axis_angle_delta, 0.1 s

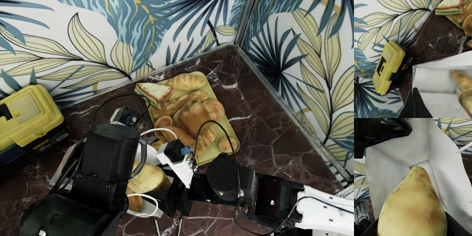R 275 8 269, 55 77 -32, 65 -64 -41, 69. L 372 88 337, 76 8 -65, -48 -60 -64, 2. Camera 159 1 774, 41 -19 -89, -43 -90 -1

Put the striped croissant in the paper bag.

right position: 0.2 -0.4 -0.8; rotation: 0.03 0.53 -0.84 1.8; gripper: 6.7
left position: 0.0 0.0 0.0; rotation: 0.63 -0.57 0.53 0.1; gripper: 0.0
